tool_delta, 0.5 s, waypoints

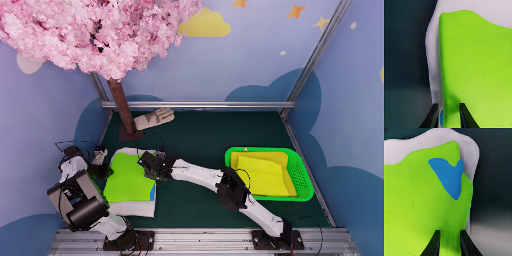R -183 821 398, -37 85 37, 92 40 -1, 27. L -398 813 392, 19 91 37, 98 -20 1, 28. Camera 879, 1 77 64, 100 -1 0

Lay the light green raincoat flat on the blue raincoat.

R503493495502502500501 L504498496501501500500
